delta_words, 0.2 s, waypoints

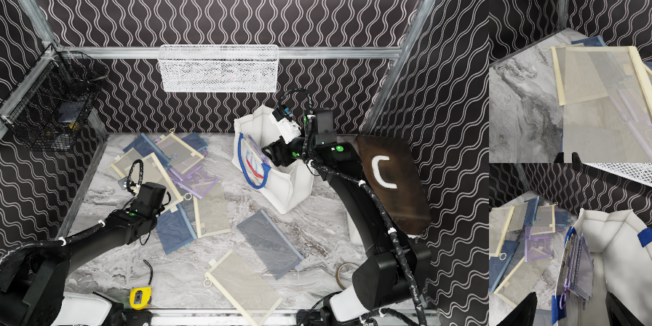R 88 581 539, -53 56 64, 77 1 64, 69. L -328 787 470, -36 63 69, 82 -15 56, 10. Camera 885, 0 78 63, 100 0 0

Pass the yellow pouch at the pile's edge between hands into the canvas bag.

R left 4 up 2 near 52 tipnear 8 ccw 5 tipleft 9 open 1 L right 33 up 42 near 5 tipaway 12 cw 11 tipleft 3 close 10
